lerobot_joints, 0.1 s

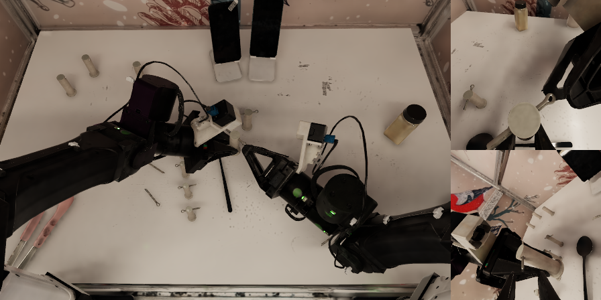R joints 46 97 18 78 1 58, 272 -13 164, 69 73 -2, 37 -38 -85, 25. L joints -27 93 49 0 43 33, 300 26 131, 16 -84 -52, -98 -19 0, 19. Camera 9 30 700, 44 1 -90, 1 -100 -1
{"right_j1.pos": 46.5, "right_j2.pos": 96.6, "right_j3.pos": 17.6, "right_j4.pos": 78.4, "right_j5.pos": 0.8, "right_j6.pos": 57.6, "right_grip.pos": 27, "left_j1.pos": -26.6, "left_j2.pos": 92.8, "left_j3.pos": 48.9, "left_j4.pos": 0.4, "left_j5.pos": 43.0, "left_j6.pos": 33.3, "left_grip.pos": 21}

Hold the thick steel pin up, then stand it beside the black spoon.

{"right_j1.pos": 45.0, "right_j2.pos": 74.9, "right_j3.pos": 14.9, "right_j4.pos": 52.8, "right_j5.pos": 0.6, "right_j6.pos": 57.5, "right_grip.pos": 27, "left_j1.pos": -26.6, "left_j2.pos": 92.8, "left_j3.pos": 48.7, "left_j4.pos": 0.7, "left_j5.pos": 43.0, "left_j6.pos": 33.2, "left_grip.pos": 0}
